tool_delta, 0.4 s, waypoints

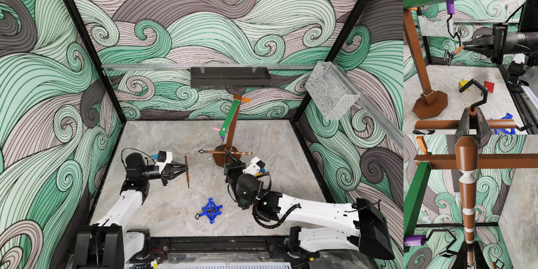R 103 580 399, -21 3 98, 1 100 -3, 8. L -62 626 368, 99 0 14, 14 1 -99, 10. Camera 876, 0 76 65, 100 -1 0

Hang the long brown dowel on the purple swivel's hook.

R506498509501497501492 L500500500500500500490
